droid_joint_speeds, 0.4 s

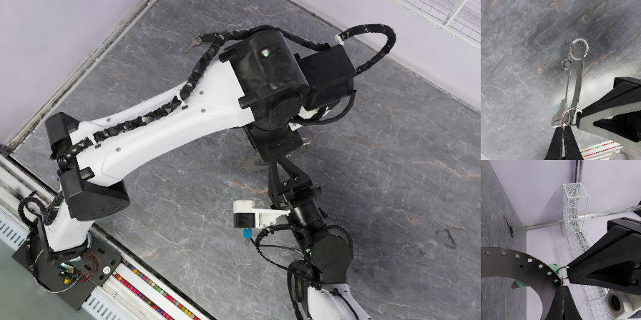R joints 39 119 45 84 -22 -77, 347 60 165, 47 87 16, 5 -21 98, 2. L joints -33 124 134 -96 -2 -4, 356 87 192, 6 -1 -100, -48 -88 -2, 1. Camera 169 7 769, 22 16 -96, 58 -81 0

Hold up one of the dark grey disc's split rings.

[0.01, 0.02, -0.01, 0.03, 0.01, 0.00, 1.00, 0.00, 0.00, 0.01, -0.01, 0.01, 0.01, 1.00]
